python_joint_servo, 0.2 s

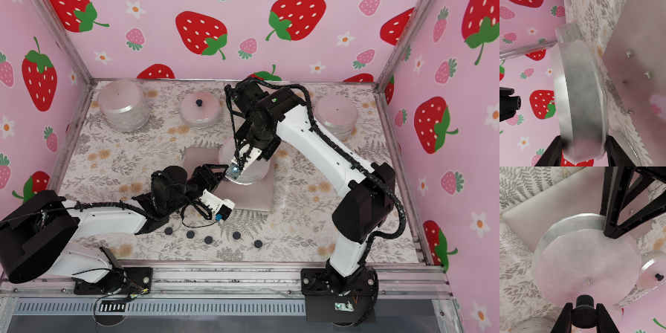R joints 40 102 102 -75 -1 -109, 298 -61 206, 20 19 -96, 51 82 27, 23. L joints -47 81 26 38 0 103, 271 16 137, 65 -70 -30, -4 37 -93, 41. Camera -144 -49 891, 50 -1 -87, 0 -100 2
right.servo_j([0.693, 1.774, 1.786, -1.305, -0.015, -1.900])
right.gripper.move(0.023)
left.servo_j([-0.825, 1.422, 0.446, 0.661, -0.005, 1.797])
left.gripper.move(0.041)

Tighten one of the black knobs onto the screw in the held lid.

right.servo_j([0.691, 1.829, 1.771, -1.219, -0.025, -1.986])
right.gripper.move(0.016)
left.servo_j([-0.839, 1.433, 0.420, 0.667, -0.033, 1.834])
left.gripper.move(0.030)
